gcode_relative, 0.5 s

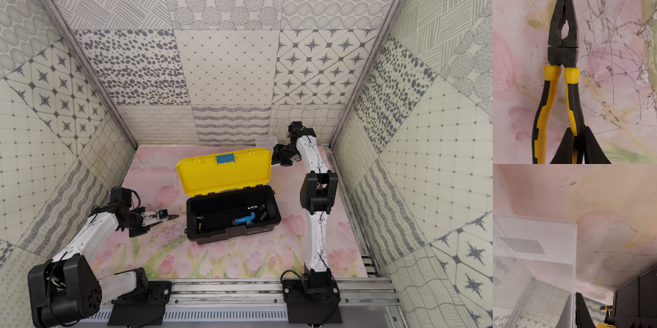R 504 -198 134, 16 54 -83, -94 -16 -28, 4. L 230 327 67, 28 -13 -95, -93 -27 -24, 13. Camera -120 -70 884, 63 -1 -77, -1 -100 0

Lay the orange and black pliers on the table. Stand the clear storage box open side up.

T1 G91 G1 X0.5 Y12.4 Z-32.7 A1.1 B2.2 C-2.5 S0.0
T2 G91 G1 X-4.7 Y-0.8 Z-23.0 A-0.2 B1.2 C0.1 S0.0
